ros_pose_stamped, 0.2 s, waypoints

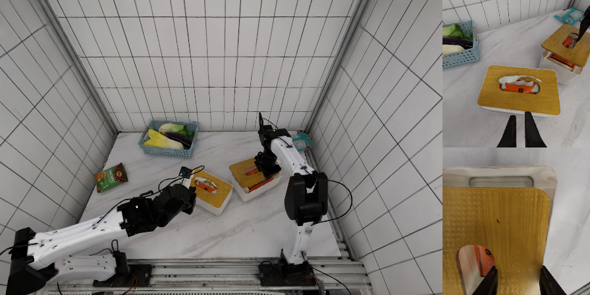R 364 -251 126, 2 2 -100, -88 -47 -3, 44. L 233 47 228, 76 -33 -55, -40 -91 -1, 5. Camera -131 -63 885, 65 0 -76, 0 -100 0
right_pose: {position: {x: 0.3636, y: -0.2507, z: 0.1263}, orientation: {x: -0.856, y: 0.517, z: -0.004, w: 0.013}}
right_gripper: {position: 0.0441}
left_pose: {position: {x: 0.2335, y: 0.0468, z: 0.2280}, orientation: {x: 0.862, y: -0.186, z: 0.463, w: 0.092}}
left_gripper: {position: 0.0053}

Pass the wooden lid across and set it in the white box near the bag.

right_pose: {position: {x: 0.3648, y: -0.2541, z: 0.1206}, orientation: {x: -0.858, y: 0.513, z: -0.003, w: 0.007}}
right_gripper: {position: 0.0000}
left_pose: {position: {x: 0.2336, y: 0.0469, z: 0.2280}, orientation: {x: 0.862, y: -0.185, z: 0.463, w: 0.092}}
left_gripper: {position: 0.0040}
